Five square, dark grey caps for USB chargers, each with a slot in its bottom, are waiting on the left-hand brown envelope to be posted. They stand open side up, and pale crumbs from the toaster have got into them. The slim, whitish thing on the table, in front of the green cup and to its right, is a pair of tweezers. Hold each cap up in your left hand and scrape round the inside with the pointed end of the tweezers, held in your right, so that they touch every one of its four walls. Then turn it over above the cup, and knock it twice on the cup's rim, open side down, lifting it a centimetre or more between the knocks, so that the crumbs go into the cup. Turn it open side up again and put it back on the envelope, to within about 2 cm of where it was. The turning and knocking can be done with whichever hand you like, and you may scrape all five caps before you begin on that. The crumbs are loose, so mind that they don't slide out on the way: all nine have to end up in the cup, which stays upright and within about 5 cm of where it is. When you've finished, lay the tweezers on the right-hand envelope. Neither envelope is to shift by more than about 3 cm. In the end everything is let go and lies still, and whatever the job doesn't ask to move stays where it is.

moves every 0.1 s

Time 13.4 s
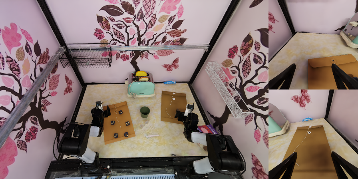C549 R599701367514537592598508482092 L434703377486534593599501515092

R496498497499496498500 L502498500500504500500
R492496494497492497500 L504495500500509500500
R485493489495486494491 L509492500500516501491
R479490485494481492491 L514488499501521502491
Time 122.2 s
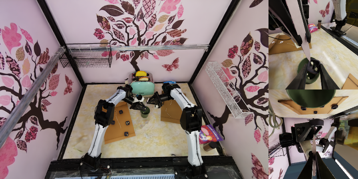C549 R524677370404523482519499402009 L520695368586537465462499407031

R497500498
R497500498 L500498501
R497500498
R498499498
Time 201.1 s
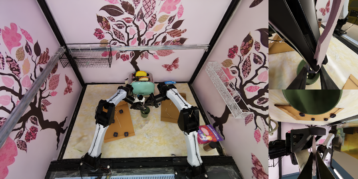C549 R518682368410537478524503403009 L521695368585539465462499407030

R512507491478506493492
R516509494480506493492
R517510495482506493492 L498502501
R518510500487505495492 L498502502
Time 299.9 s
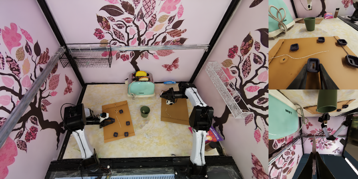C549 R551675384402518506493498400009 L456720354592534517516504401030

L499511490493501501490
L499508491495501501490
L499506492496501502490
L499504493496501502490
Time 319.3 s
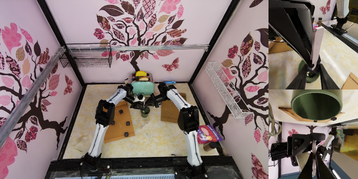C549 R520685370409537480525508403009 L520695369584541465462500407031

R501496505506500501492 L501499498
R500496504504500501492 L501499498
R499497503 L501499498
R499497502 L502499498
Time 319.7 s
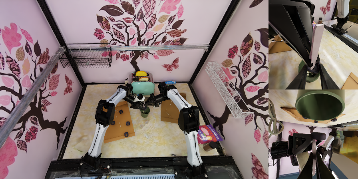C549 R520685370410538481525511404009 L520695370584541466462500407031

R499497502 L501499498
R499497502 L501499498
R499497502 L501499498
R499497502 L501499498
R499497502 L501499498
R499498502 L501499498
R499498502 L501499498
R499498502 L501499498
R499498501 L501499498
R499498501 L502499498
L502499498
L502499498
L502499498
R496498499500499501492 L501499498
R493498497499499501492 L501500498
R492498494495499500492 L501499498
R490498491491499500492 L501500499
R491498488486501499492 L501500499
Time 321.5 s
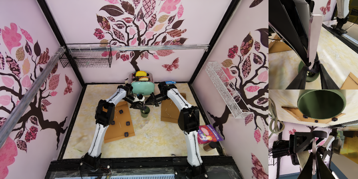C549 R520684371410539481524510403009 L520695369584541465462499407031

R492500484481501498492
R495501485481501499492
R497500485482501500492 L502500502
R500499489486501503492 L501500503
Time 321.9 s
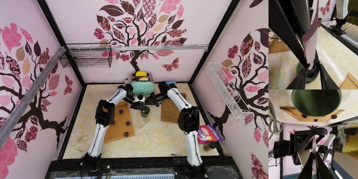C549 R519682370410539481523504403009 L520695368584541464462497408031

R503497493488501506492 L501500504
R504494494490501508492 L500500504
R504493494490501509492 L498502505503499501490
R504490494487502510492 L496505506504499503490
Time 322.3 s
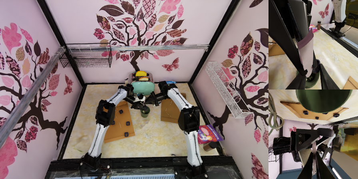C549 R519680371408534481523510403009 L522693368586536463461498408031

R504486494484502513492 L494507505504499504490
R517486500483505512492 L494508504503499505490
R528489506483508510492 L494508503502499505490
R528498506484508504492 L495503502
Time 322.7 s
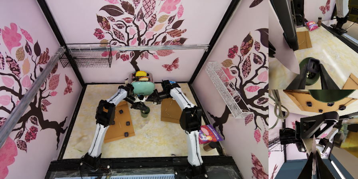C549 R524674375403521486517513402009 L521696369583543465461499408031

R533506507484509500492 L497498502498496499490
R533510505483509498492 L498495502496492497490
R536512505482510498492 L499492503495486497490
R537513504481510498492 L502484508497483496490
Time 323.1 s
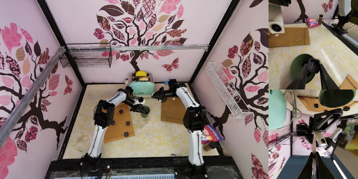C549 R534673381402518495508515402009 L519700365584544468468491406031

R528513499481508498492 L504478514501485494490
R524513496481506498492 L507478518502487493490
R520513494481505498492 L507483516501489494490
R518513493481505498492 L505487512500490495490
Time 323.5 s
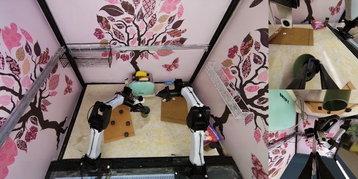C549 R543672384402518502501515401009 L520699367588542478481490402031

R516514493481504498492 L504486510500492496490
R516515493481505498492 L504483509501493495490
R514515492481504498492 L504482508502495495490
R511516491481503499492 L504483506502496495490
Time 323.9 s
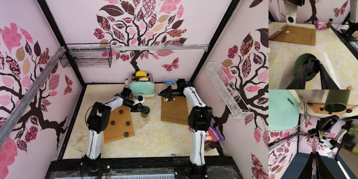C549 R547672386402518506497516401009 L520699368589542483488487402031

R510515490481503499492 L504484506502496495490
R510515491481503499492 L503485505502497496490
R508515490481503499492 L503485506500490496490
R505515489481502499492 L503484507498484496490
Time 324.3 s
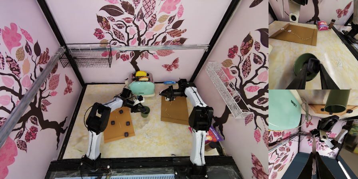C549 R550672387402517508495516401009 L520700367590543488494485401031

R502515488481501499492 L504483507497479495490
R501515487480501499492 L507479513498477495490
R501515487480501499492 L507478516499475494490
R501515488481501499492 L507478518499475494490
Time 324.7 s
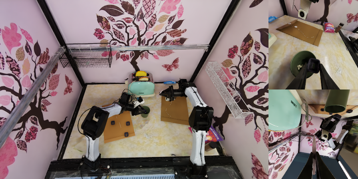C549 R550672387402517508495515401009 L520700366590544502513478403031

R501515488482501499492 L505478517499477494490
R501514490484501499492 L505477518500479494490
R501511492487501499492 L504478516502485494490
R501507494490500499492 L503479514504491494490
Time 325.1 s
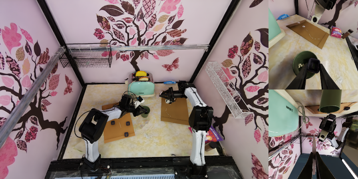C549 R550674384402518506494504400009 L521700368587545519533473410031

R501505496494500499492 L502480512505495494490
R501504498496500499492 L502481509505498495490
R501505501 L502482507505499495490
R500504502 L502482506505500495490
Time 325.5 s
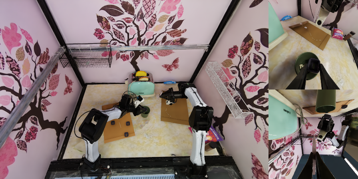C549 R550675383402519505494498400009 L521699369587544522536473410031

R500503503 L502483506505500495490
R500503502 L501487504503500496490
R500504502 L501492502
R500503501 L501497500
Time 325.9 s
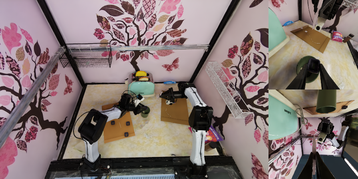C549 R550675383402519505494499400009 L522695370589540524535476410031

hold
hold
hold
L500501499479492495490
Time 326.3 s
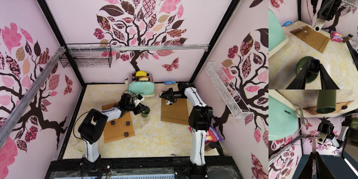C549 R550676383402519505494499400009 L522695370589540523535474410031

L500501500458482489490
L500501500440474485490
L500501500431470483490
L500501500427468481490
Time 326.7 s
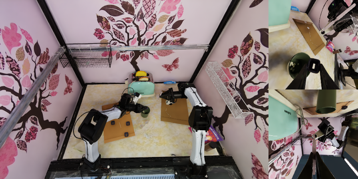C549 R550676383402519505494499400009 L522695370589539523545429446031

L500501501424467481490
L499501501423467481490
L499501501423467480490
L500501501422466481490
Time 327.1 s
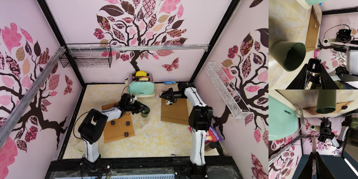C549 R550676383402519505494499400009 L522695370589539522535409521031

L500502501422466481490
L499503502440481484490
L499503503457496486490
L499505505471509487490
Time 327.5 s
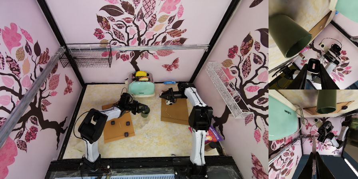C549 R550676383402519505494499400009 L522693370592535517514431571031

L499510506476516488490
L499515500476519490490
L500516495475520491490
L499515492473518493490
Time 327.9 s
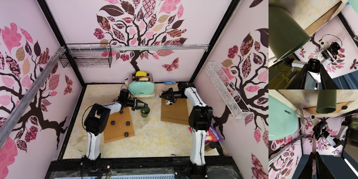C549 R550676384402519505494499400009 L523693373597525496518442579031

L498515492471516495490
L497516487477513498490
L496516483484512499490
L495517478486511500490
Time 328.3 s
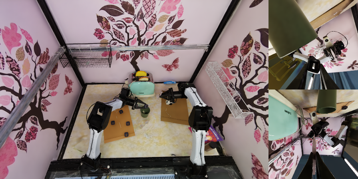C549 R550676384402519505494499400009 L523693371596519480527453584031

L496517479487510500490
L496518481487509501490
L496519483488507501490
L497518484484506502490
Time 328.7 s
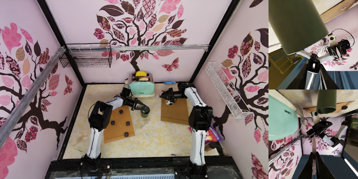C549 R550676384402519505494499400009 L522693367595517472532457584031

L496518483481505504490
L497516487482504504490
L497516486481503504490
L497516485479503505490
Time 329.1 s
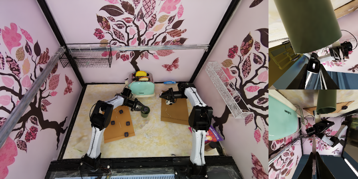C549 R550676384402519505494499400009 L521694365593516468536465587031

L497515487481503504490
L498515490484502504490
L497514490487501503490
L498513491489501502490
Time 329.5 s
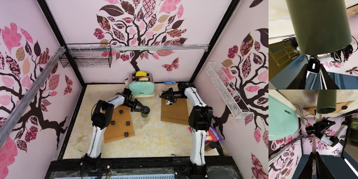C549 R550676384402519505494499400009 L521694364593516466537471588031

L498513493490501502490
L498513493490501502490
L499512494491501502490
L499507496494500501490
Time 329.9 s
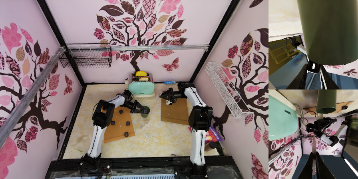C549 R550676384402519505494499400009 L521698363592515464538478590031

L500501498497500500490
L501498499
hold
hold
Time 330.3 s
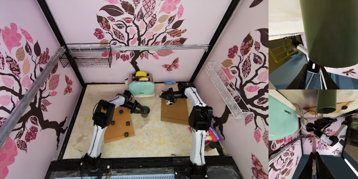C549 R550676384402519505494499400009 L521698363592514464538479590031

hold
hold
hold
hold
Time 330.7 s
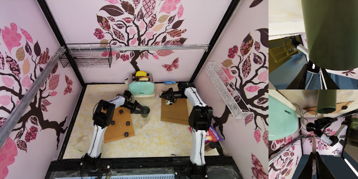C549 R550676384402519505494499400009 L521698362592514464538480590031

L500498500
L500498500
L500502500502500503490
L500506500502499505490
L499516502505498511490
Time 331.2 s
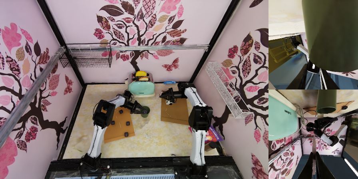C549 R550676384402519505494499400009 L521699362592515464539481590031

L497524505507497516490
L496525508509497518490
L494525510510497518490
L495517508508497514490
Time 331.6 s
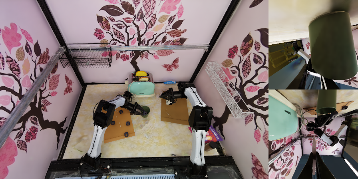C549 R550676384402519505494499400009 L520704363591525466539481590031

L496513507507498511490
L499501504503499503490
L501490500499501494490
L502481498496502489490
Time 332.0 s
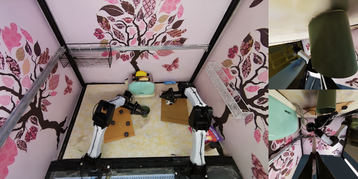C549 R550676384402519505494499400009 L521703363590526466539480590031

L503472496494503484490
L502477497495502487490
L501485499497501491490
L499504504503499503490
